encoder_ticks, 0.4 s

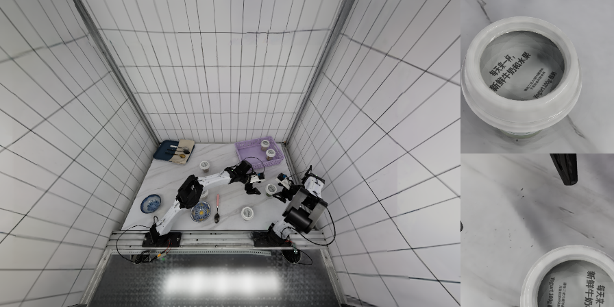R joints -42 90 60 -72 -45 -100, 240 -359 121, 34 63 -69, 82 -57 -11, 90. L joints -55 141 116 -21 37 28, 276 -258 84, -17 -80 -58, -98 16 7, 82. Camera -127 -78 901, 64 0 -77, 0 -100 0
1572,3069,2726,1225,1538,914,90,1426,3656,3367,1809,2464,2364,82

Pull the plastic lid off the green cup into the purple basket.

1634,3221,2782,1237,1493,738,90,1457,3777,3320,2203,2652,2282,82
